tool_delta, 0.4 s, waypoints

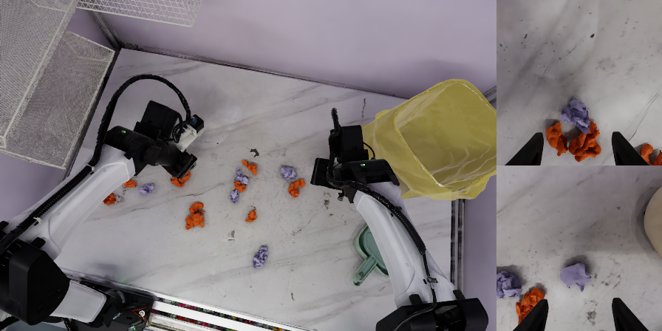R 215 706 164, 6 97 23, 98 -1 -20, 61. L -178 700 210, 17 97 19, 75 -1 -66, 60. Camera 770, 0 97 26, 100 0 0

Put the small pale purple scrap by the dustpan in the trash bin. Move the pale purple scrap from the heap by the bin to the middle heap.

R497495546500501501503 L490494552500500499501
